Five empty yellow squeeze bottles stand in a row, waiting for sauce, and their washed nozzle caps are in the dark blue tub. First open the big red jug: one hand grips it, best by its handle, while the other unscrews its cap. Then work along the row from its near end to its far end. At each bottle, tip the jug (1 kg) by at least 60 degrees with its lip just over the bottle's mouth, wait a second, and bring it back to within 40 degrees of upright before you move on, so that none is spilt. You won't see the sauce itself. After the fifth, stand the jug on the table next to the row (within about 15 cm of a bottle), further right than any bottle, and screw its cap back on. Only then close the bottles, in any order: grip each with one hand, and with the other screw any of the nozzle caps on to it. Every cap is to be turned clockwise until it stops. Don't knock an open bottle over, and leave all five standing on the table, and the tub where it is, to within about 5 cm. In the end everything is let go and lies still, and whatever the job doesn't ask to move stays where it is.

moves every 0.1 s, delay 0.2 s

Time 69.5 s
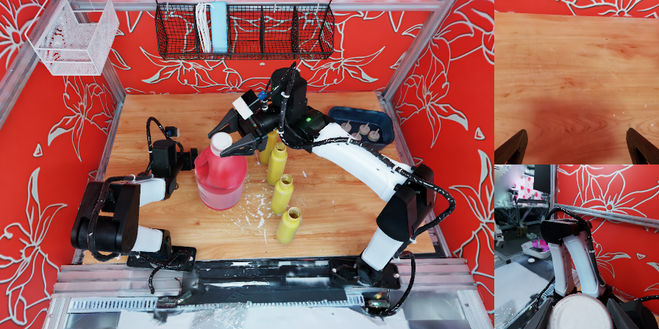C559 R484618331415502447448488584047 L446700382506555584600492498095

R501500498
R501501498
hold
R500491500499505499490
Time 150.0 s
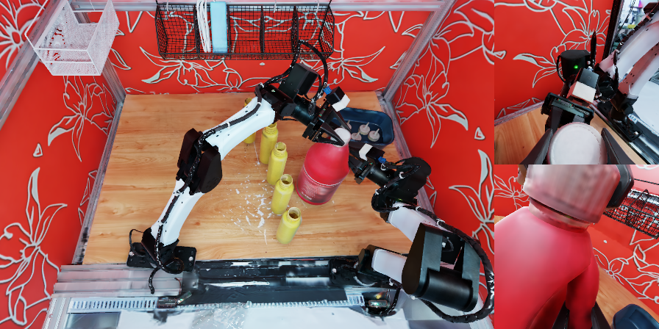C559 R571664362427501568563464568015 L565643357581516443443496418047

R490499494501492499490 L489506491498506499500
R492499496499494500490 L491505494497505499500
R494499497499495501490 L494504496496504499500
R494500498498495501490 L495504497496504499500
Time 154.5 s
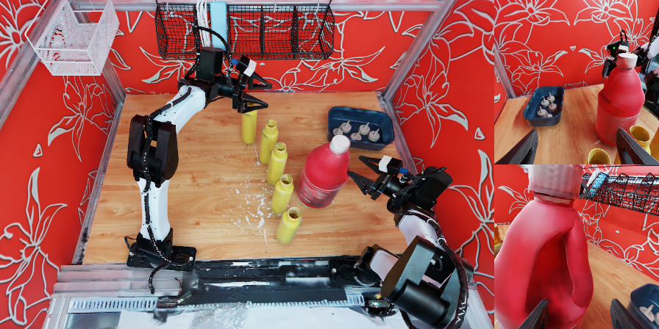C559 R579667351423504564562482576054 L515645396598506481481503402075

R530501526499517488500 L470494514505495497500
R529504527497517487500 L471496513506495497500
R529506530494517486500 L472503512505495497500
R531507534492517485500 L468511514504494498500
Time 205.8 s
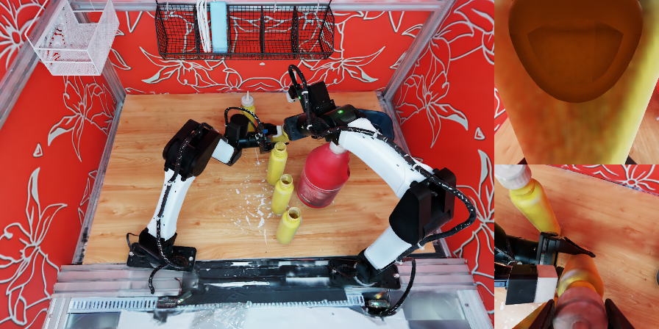C559 R536667386474577558592501539042 L536696396598510519514538408049

R501501499
R501501499
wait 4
R500500500499507502500
R500499500497515505500
R501499501496522508500
R501498502496527511500 L500498502
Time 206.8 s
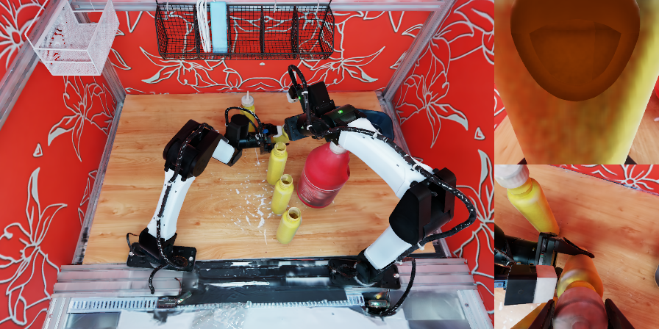C559 R536667386476577558593501537042 L536696395598510517513536408049

R502499503495530514500 L499498505501497500500
R501499505495532515500 L498499507501496500500
R500498506495533516500 L498499508501495500500
R500498506496533515500 L498500506501496501500
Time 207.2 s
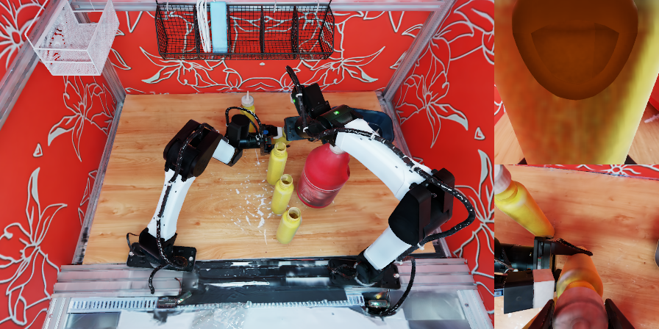C559 R537667384484579559598508516043 L537696393599510514509536407049

R500497505496533515500 L498501503
R500497506497534516500 L498501503
R500497506497533516500 L498501503
R501498505497533515500 L498503500
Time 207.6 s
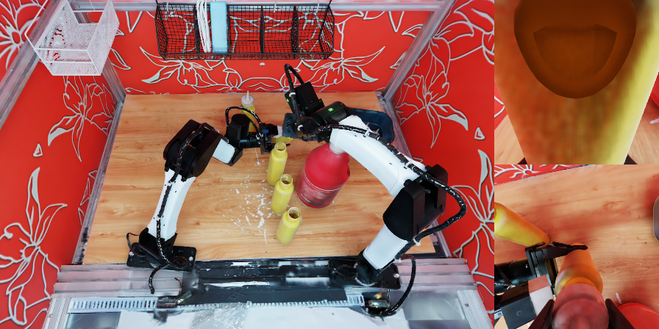C559 R537667385491581558598516492042 L537695394598509516512537408049

R500498505497533516500 L498504500
R500498505497534516500 L498504500
R499497505498534516500 L498504500
R499497505498533515500 L499504498
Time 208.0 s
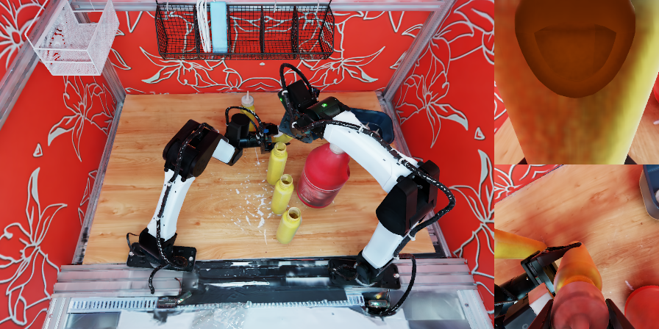C559 R538668385499583555590525464043 L537694395598509518513538408049

R500497505498533515500 L499505498
R500497505498534515500 L499505498
R500497505499534514500 L499505498
R501497504499533513500 L499505498
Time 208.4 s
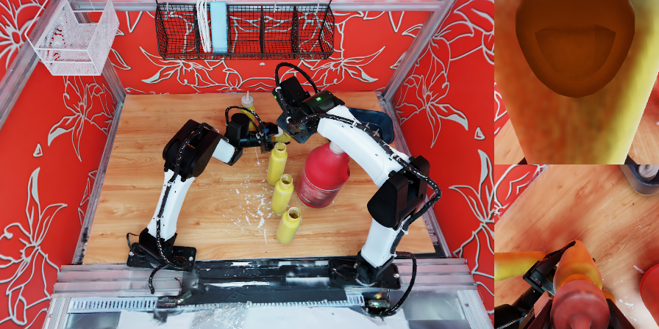C559 R538668385503586551576531443043 L537694395598509518513538409049

R501497504499533513500 L499505498
R501497503499532513500 L499505498
R501497503498532513500 L499504498
R501496504499534514500 L499503500
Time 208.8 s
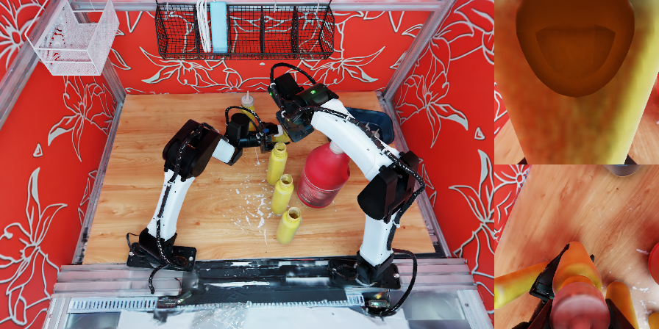C559 R538668385509588546555534424042 L537694395598510518513538408049

R501496504499533514500 L499503501
R501497504498533514500 L499504501
R502497503499525511500 L500504501
R502497502500517509500 L500504501
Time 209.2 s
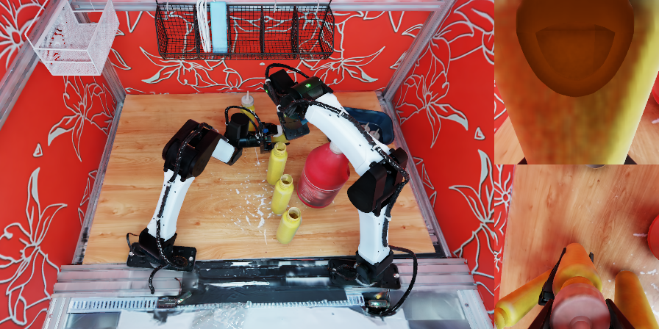C559 R538668384512591540531535412043 L536694395598510516512537408049

R501497502501511507500 L500503500
R500497502500507506500 L501503500
R500497502500506505520 L501503500
R500496502500505505520 L500503500
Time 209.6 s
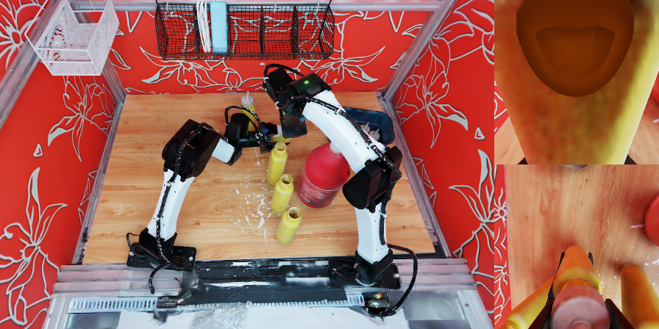C559 R538668384514591538517536408042 L536694395598510517512538408049

R498497503501503505512 L501503498
R494497505502501504500 L501503496
R493498504502500503500 L502502496
R494498505502499502500 L502502496
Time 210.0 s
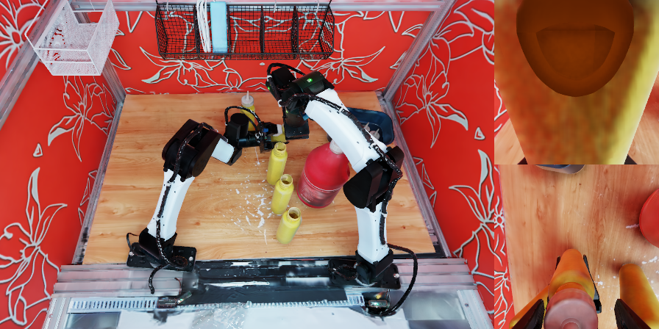C559 R540668384514592535511534407061 L536695396597510520515538409049

R496493502502498501495 L502502496
R498488499501497500495 L502502496
R504480495500492499494 L502502496
R510476491499486497500 L502502497
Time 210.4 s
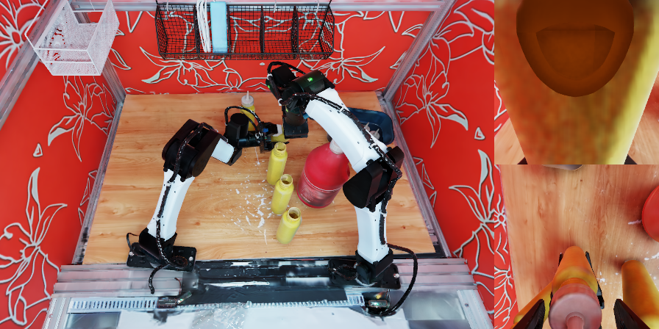C559 R539667385512592537510536407059 L536695396598510520514538409049

R518482493497479494500 L501502498
R524484497496475493500 L501502499
R528484502497472493500
R527485504497470494500
